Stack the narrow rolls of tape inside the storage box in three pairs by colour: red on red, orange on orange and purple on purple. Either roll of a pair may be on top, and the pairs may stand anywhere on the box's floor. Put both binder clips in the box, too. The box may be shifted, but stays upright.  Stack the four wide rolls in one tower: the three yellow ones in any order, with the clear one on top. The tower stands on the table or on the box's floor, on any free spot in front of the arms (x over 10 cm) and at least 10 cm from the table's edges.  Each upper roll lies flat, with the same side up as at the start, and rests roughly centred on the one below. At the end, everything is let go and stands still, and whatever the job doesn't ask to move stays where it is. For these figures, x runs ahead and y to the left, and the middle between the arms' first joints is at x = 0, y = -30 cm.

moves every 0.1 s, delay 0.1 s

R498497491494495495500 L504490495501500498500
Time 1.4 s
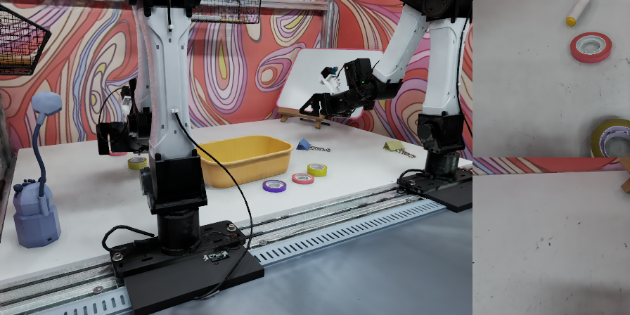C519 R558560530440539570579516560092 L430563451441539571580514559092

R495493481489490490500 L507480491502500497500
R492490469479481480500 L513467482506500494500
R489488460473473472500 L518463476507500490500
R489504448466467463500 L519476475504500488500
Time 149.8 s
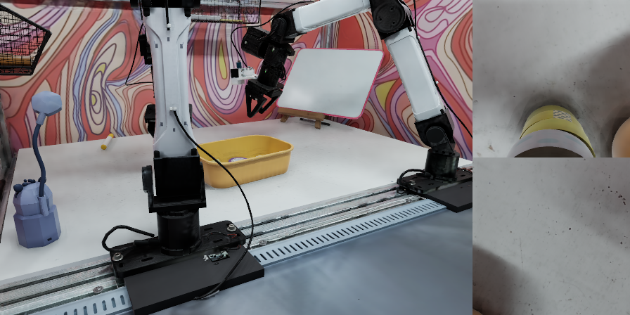C519 R512556502472594519554499584057 L460566455498595531600499510046

L501508494
L501507495
L501505497
L501503499
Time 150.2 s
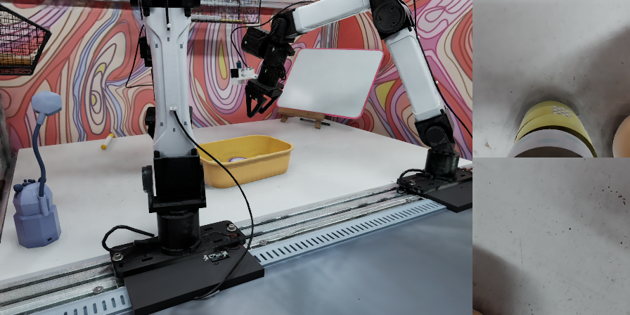C519 R512556502472594519554499584057 L461567454498596530600499510046

L500502500
hold
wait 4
L501503499
L502504499500500499490
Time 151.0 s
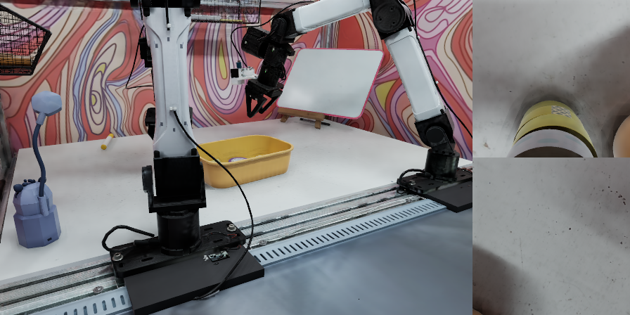C519 R512556502472594519554499584057 L461567453498596529599499510046

L501503499501500499514
L501502500501500499509
L501501500500501500505
hold
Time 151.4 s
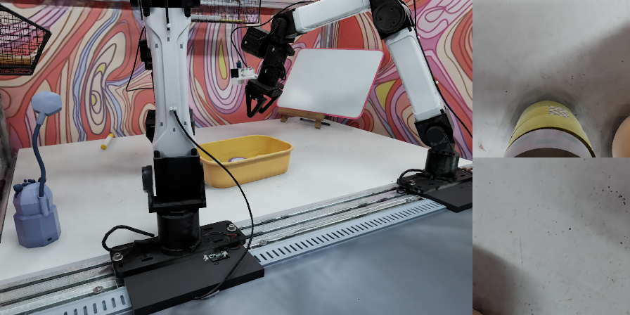C519 R512556502472594519554499584057 L461568453499596530599498510055

hold
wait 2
L499485501
L498471501
L499453496
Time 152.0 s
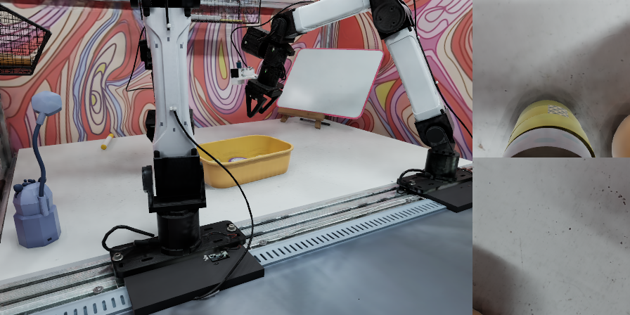C519 R512556502472594519554499584057 L461568453499596529599498510054

L500442490
L502448481
L503460476
L502478479
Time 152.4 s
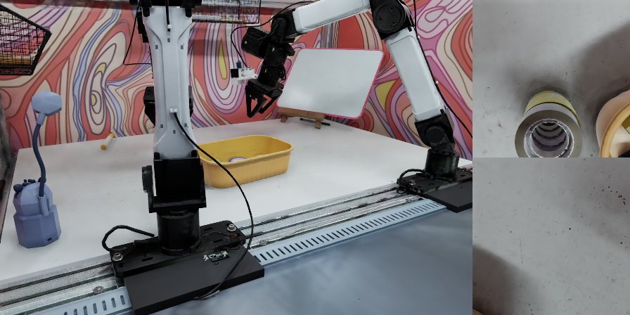C519 R512556502472594519554499584057 L461554453498595532599498510054

L501489485
L499492492
L499491496
L498490497
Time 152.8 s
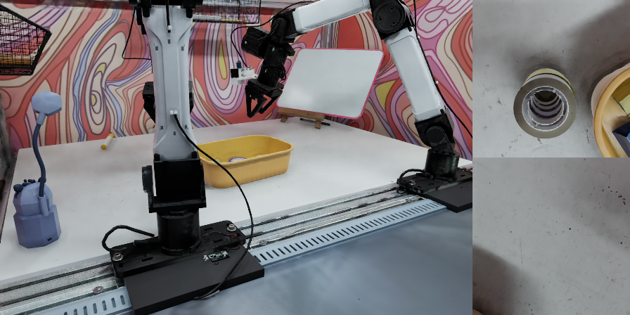C519 R512556502472594519554499584057 L462552449499596528599498510054

L498490498
L498490499
L499491501
L500495501
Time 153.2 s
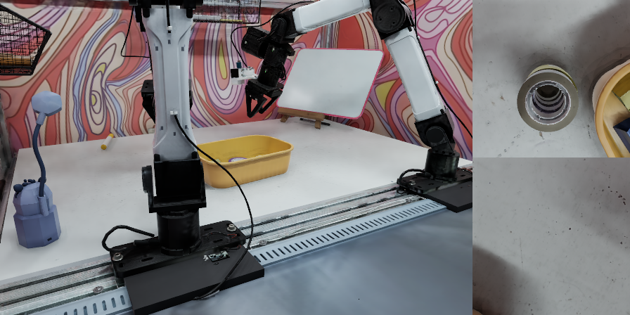C519 R512556502472594519554499584057 L462550448499596529600498509054

hold
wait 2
R502495491
R503489482500501500500
R506492463
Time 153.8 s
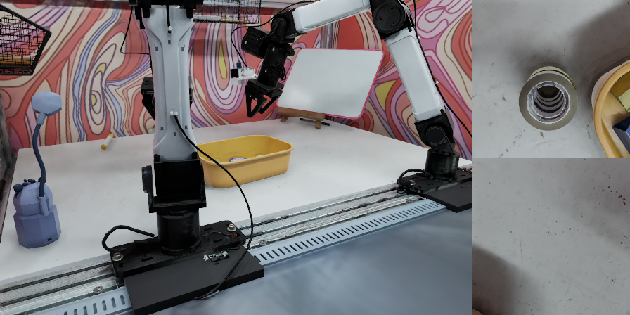C519 R513556502472594519555499584057 L462549448499596530600498509054

R509493445500503500500
R510493430500504501500
R507492428501506503500
R507494429502508504500
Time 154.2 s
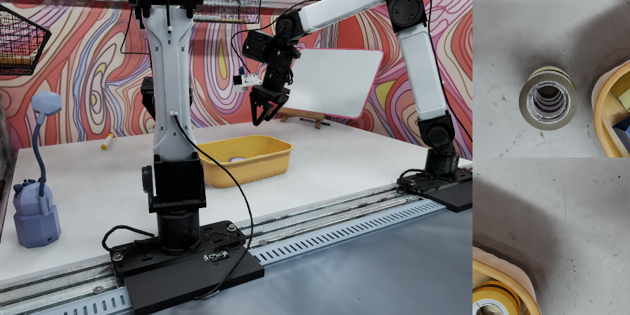C519 R516558483476596516554499584057 L462549448499596530600498509054

R509496430502509503500
R509498437502510503500
R508499444502510503500
R507501460502510504500
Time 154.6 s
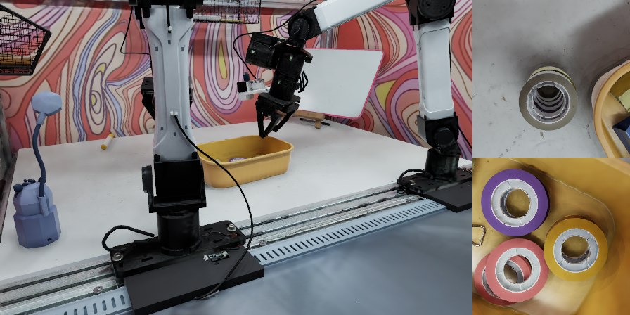C519 R519560459478596517555499583057 L462549448499596530600498509054

R506501472502509504500
R504498488502507504500
R501494497502506504500
R500491501502504504500
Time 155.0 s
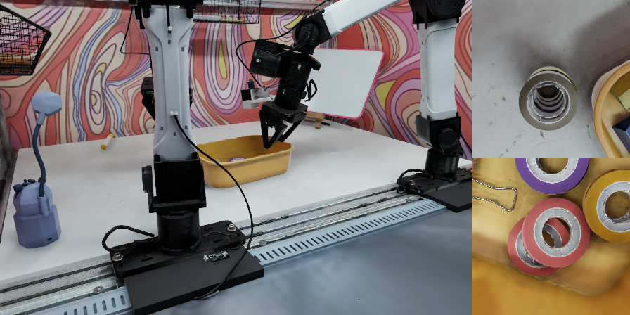C519 R521563449479596518560498580057 L462549448499596530600498509054

R501491501502503503500
R501491501502502503500
R501491501502501503500
R501493500502501503500
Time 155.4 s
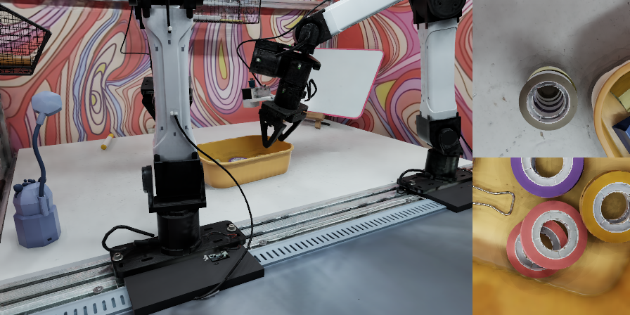C519 R521562450478596519562499579057 L462549448499596530600498509054

R501496499
hold
hold
hold
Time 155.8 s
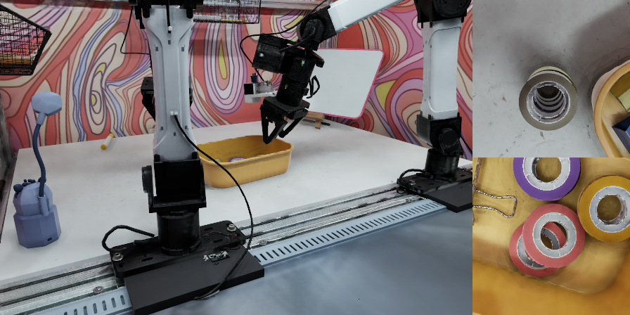C519 R521560449476595521562499578057 L462549448499596530600498509054

hold
R501506503494512494507
R502510506488525489507
R490517513485536487505
R482526519483543486500
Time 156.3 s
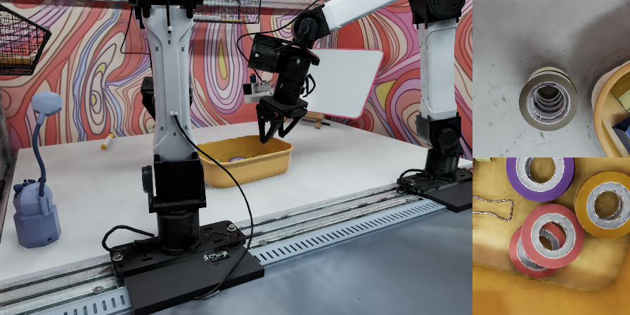C519 R519560450481596519571500570063 L462549448499595530600498509054

R483533519485539487500
R488536515488534489500
R500533506491522492500
R505530501494513494500
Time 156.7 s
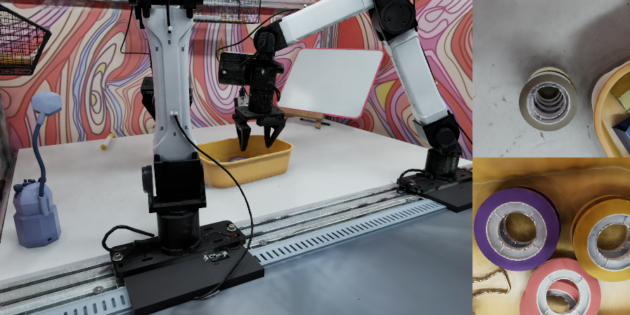C519 R511569457494599513592500540064 L462549448499595530600498509054

R507522498497506496500
R507520498499503497500
R506516498500502497500
R504512500500502497500
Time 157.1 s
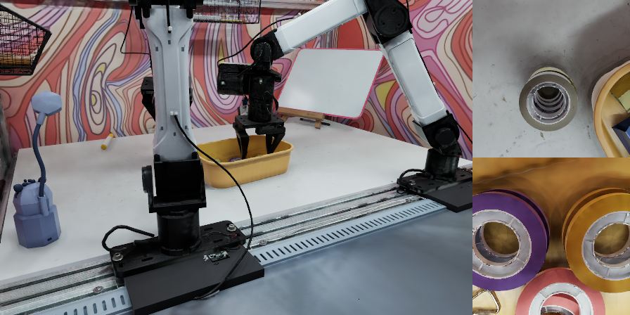C519 R512574457497599511594499533064 L462549448499595530600498509054

R502508501
R502507501
R503507500499500497500
R503507500499500497500
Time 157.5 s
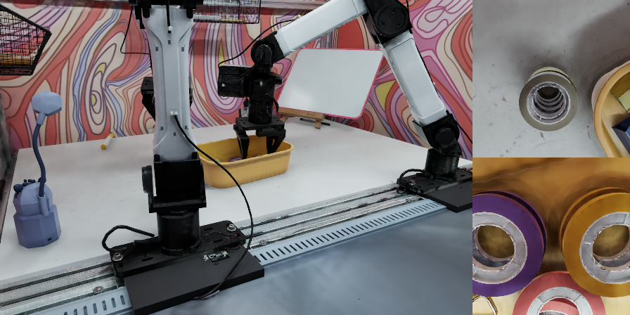C519 R512574457496599512595500532064 L462549448499595530600498509054

R503507500499500497500
R503506500
R502504500
hold
hold
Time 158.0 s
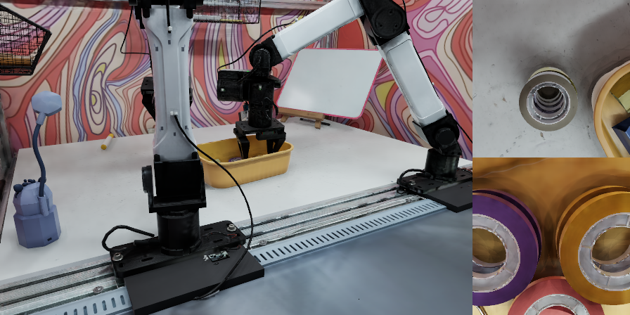C519 R513576457499599511595498532064 L462549448499595530600498509054

R500498500
hold
hold
hold
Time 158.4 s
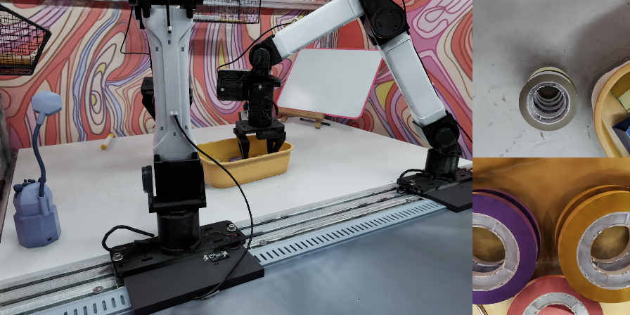C519 R513576457499599511595497532064 L462549448499595530600498509054

R500502498499500501500
R500504497498499503500
R501507497498499502500
R501509497
R499506498
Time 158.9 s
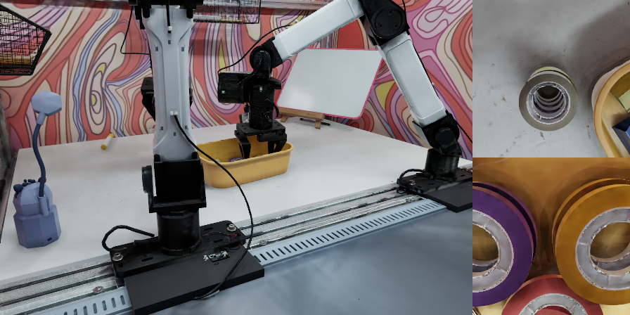C519 R513578456499599510595497532064 L462549448499595530600498509054

R499505499
R500505500501500502500
R501504502502500501500
R500503502
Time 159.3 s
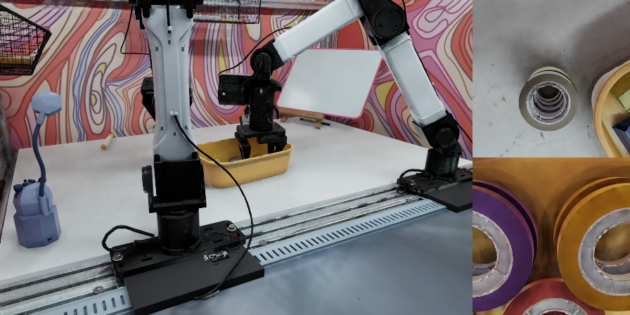C519 R513579456499600510595498532064 L462549448499595530600498509054

R500502503
R500502502
R500502503
R500502503
R501502502
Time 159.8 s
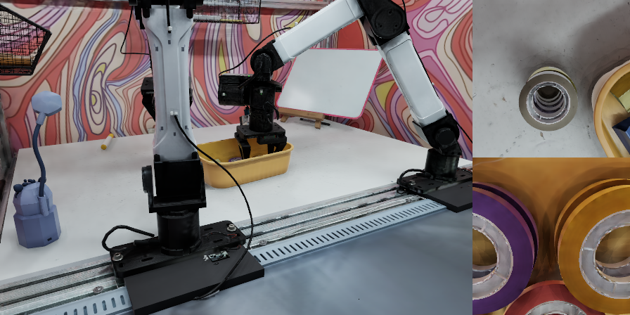C519 R513579456498599510595498532064 L462549448499595530600498509054

hold
hold
R499498501
R499497500
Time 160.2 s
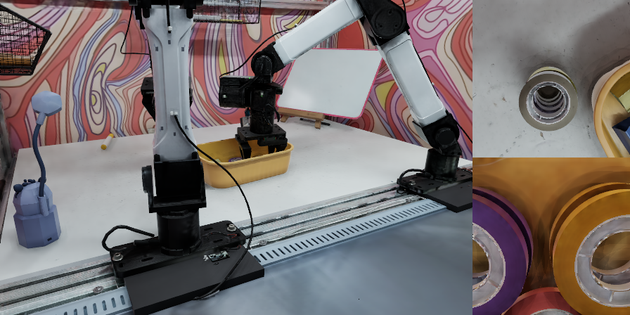C519 R513580456498599511595498532064 L462549448499595530600498509054

R500498500
R500498500
R500498500
R500498500
R500498500
R500498500
R500498500
R500498499
R500498500
R500498500
R500498500
R500498499
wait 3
R500500500500500500480
R500500500500500500480
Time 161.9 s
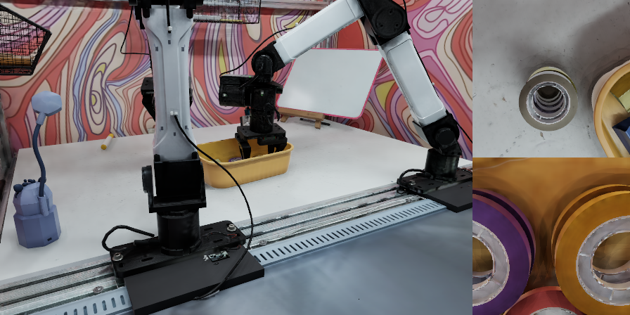C519 R513579457498599512595498532060 L462549448499595530600498509054

R501500500500500500489
R501500500500500500492
R500500500500500500492
R500501500500500500492
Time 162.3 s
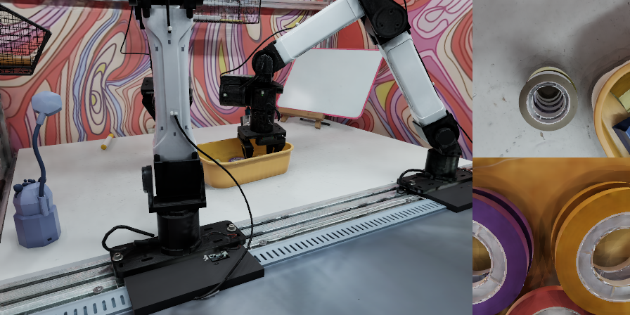C519 R513579457498599512595498532053 L462549448499595530600498509054

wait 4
R499500498500498501490
R498499497501496501490
R497498494502492501490
R496497492502487501490
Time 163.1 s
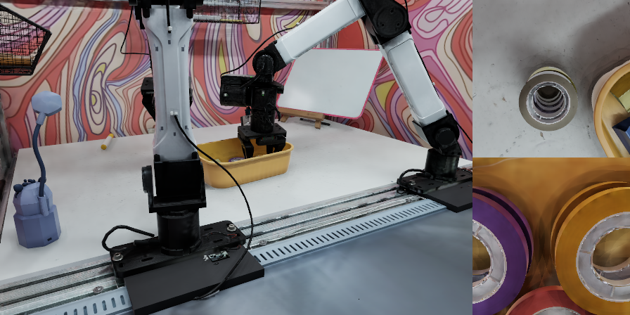C519 R514579457497599512594499533053 L462549448499595530600498509054

R496496489503485502490
R497495489503484502490
R497496490503486502490
R497497491502489501490
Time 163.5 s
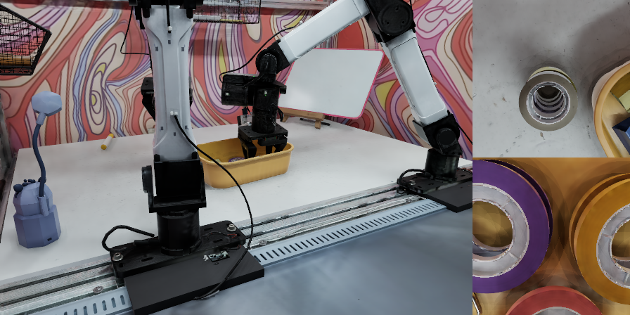C519 R513579454495599514590499544053 L462549448499595530600498509054

R497498494502493501490
R498498495501496501490
R498498496501497501490
R498499497
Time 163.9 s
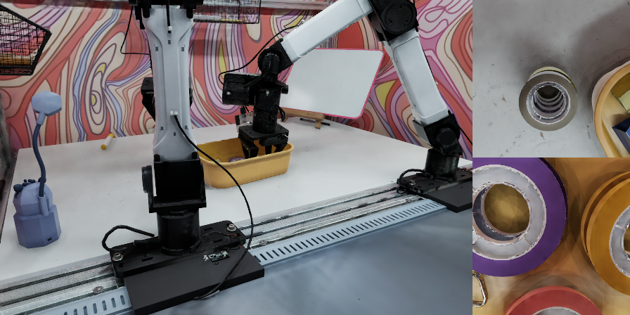C519 R514578453494599515587498549053 L462549448499595530600498509054

R497499497
R497499497
R497499497
R497499498
R498499498
hold
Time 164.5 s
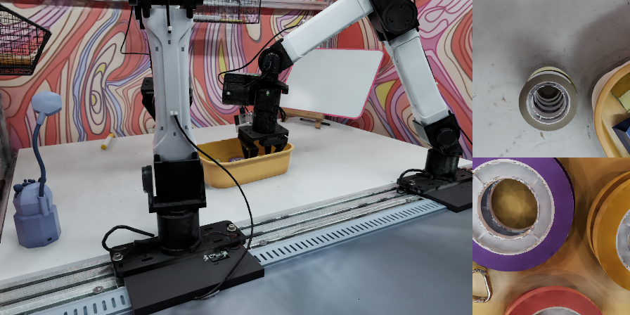C519 R513578452493599515586498550053 L462549448499595530600498509054

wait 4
R500497500
R501494500501500501490
R501489500
R501486500
R501488500
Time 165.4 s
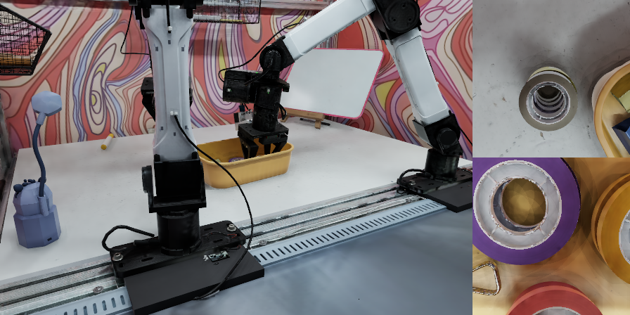C519 R513576452491598515586500551053 L462549448499595530600498509054

R501491501
R500493501
R499494501
R499495501
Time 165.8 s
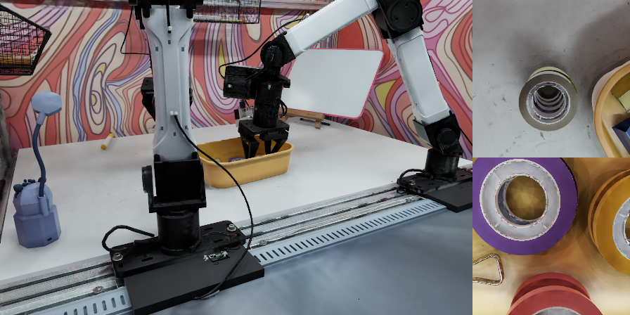C519 R513574452491598515586500551053 L462549448499595530600498509054

R499495501
R499495502
R499496502
R499497502
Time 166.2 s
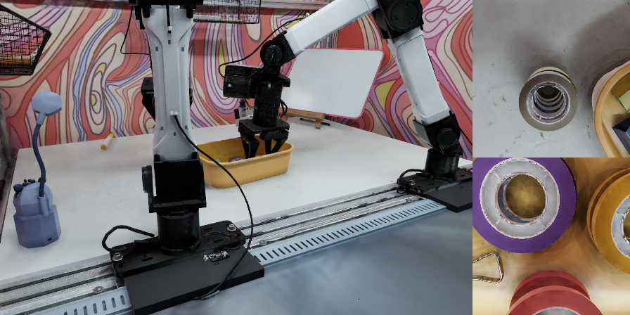C519 R513574452492598515586499551053 L462549448499595530600498509054

R500498501
hold
hold
hold
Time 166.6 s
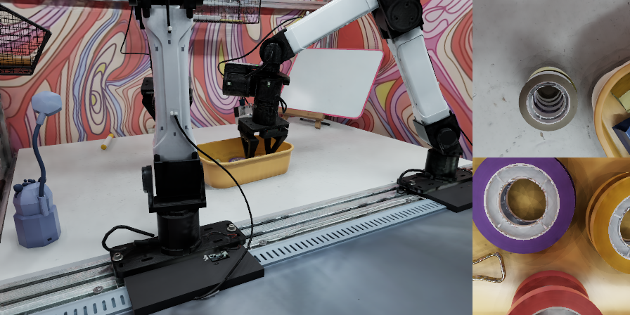C519 R513573452492598516586499551053 L462549448499595530600498509054

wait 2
R499504499497499499490
R498508498494497498490
R497512498494497499490
R497517499494497498490
R501522500495498497490
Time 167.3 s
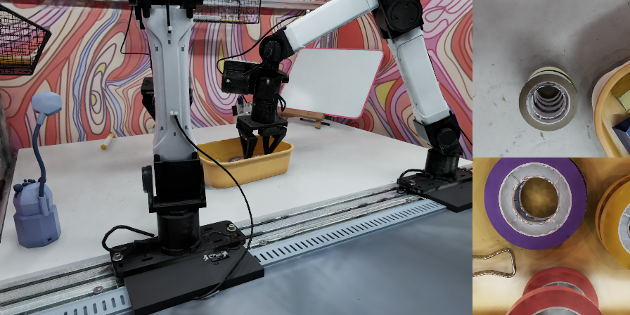C519 R512572451490599514585501553053 L462549448499595530600498509054

R503525501496499497490
R503522500498499497490
R505519499499499496490
R505517499499500496490
